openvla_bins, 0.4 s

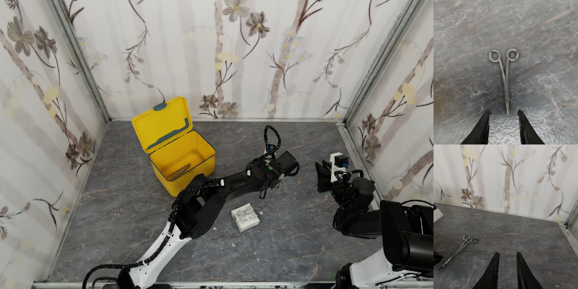R 369 73 901, -24 -66 71, 97 -20 14, 22. L 182 119 977, 9 6 99, 98 16 -10, 36. Camera 879, 1 -64 -77

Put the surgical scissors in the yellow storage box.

128 128 128 128 128 128 59 127 129 127 129 128 129 98
